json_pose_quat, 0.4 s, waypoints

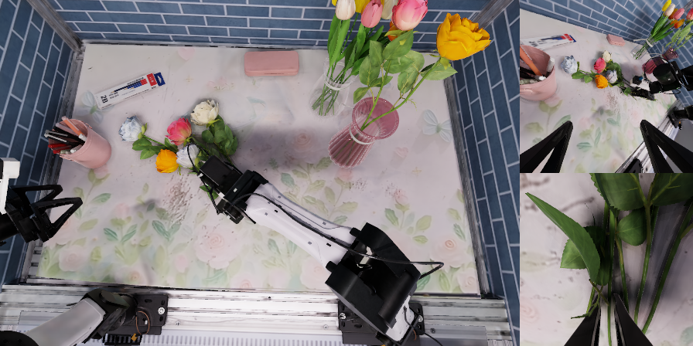R 268 48 15, 11 13 -99, 81 -58 1, 17. L 236 380 196, 59 -59 -54, -35 -80 49, 92. Camera 146 -9 747, 26 0 -96, 3 -100 1
{"right": {"position": [0.268, 0.048, 0.015], "rotation": [0.034, -0.886, -0.455, -0.079], "gripper": 0.017}, "left": {"position": [0.236, 0.380, 0.196], "rotation": [0.310, 0.876, -0.071, 0.363], "gripper": 0.092}}

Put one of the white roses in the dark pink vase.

{"right": {"position": [0.269, 0.047, 0.012], "rotation": [0.034, -0.890, -0.449, -0.079], "gripper": 0.016}, "left": {"position": [0.236, 0.379, 0.196], "rotation": [0.313, 0.875, -0.071, 0.362]}}
